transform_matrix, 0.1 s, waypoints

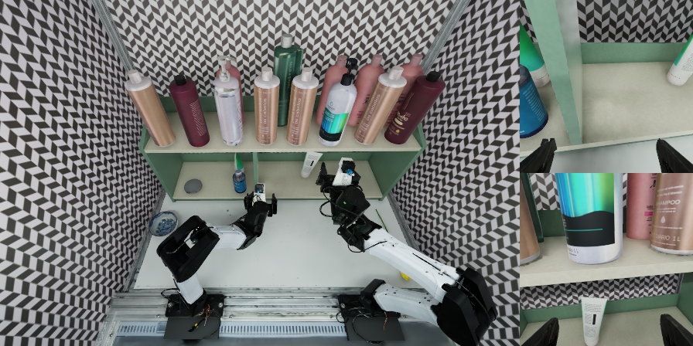R 367 -186 341, 99 -11 6, -11 -99 -1, 81. L 385 63 135, 95 -16 -28, -14 -99 7, 86. Camera -110 65 899, 63 1 -78, 0 -100 -1
right matrix: -0.057 -0.108 0.993 0.367 -0.004 -0.994 -0.108 -0.186 0.998 -0.011 0.056 0.341; gripper: 0.081
left matrix: 0.289 -0.143 0.947 0.385 0.025 -0.987 -0.156 0.063 0.957 0.069 -0.282 0.135; gripper: 0.086

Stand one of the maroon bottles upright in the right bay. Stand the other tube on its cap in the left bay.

right matrix: -0.037 -0.067 0.997 0.367 0.016 -0.998 -0.066 -0.214 0.999 0.013 0.038 0.364; gripper: 0.082
left matrix: 0.249 -0.119 0.961 0.391 0.044 -0.990 -0.134 0.037 0.967 0.076 -0.242 0.154; gripper: 0.081
